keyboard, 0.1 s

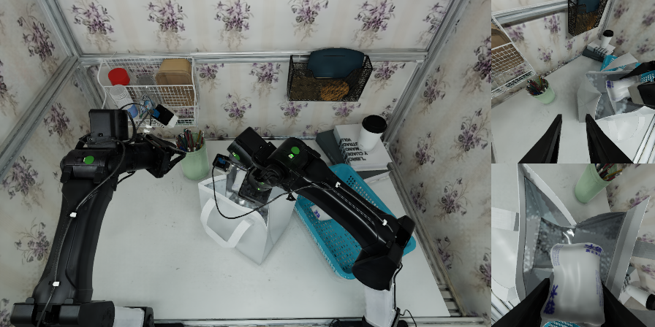R 18 603 447, -18 86 47, 38 -38 84, 59. L -172 517 485, 55 54 64, 76 -1 -65, 30. Camera 886, 0 76 65, 100 0 0

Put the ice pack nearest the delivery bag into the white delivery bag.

R> f4 w1 k1 x5 L> x1
